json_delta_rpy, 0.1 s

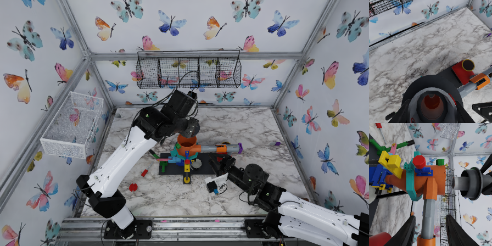R 218 -53 238, 69 72 -13, 12 6 99, 46. L 307 43 363, 60 -35 -72, -50 -86 0, 52. Camera -114 60 881, 63 0 -77, -1 -100 0

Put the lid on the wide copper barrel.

{"left": {"position": {"x": 0.8, "y": -0.7, "z": -3.4}, "rotation": {"roll": -0.2, "pitch": -0.3, "yaw": 0.0}, "grip": 0.43}}
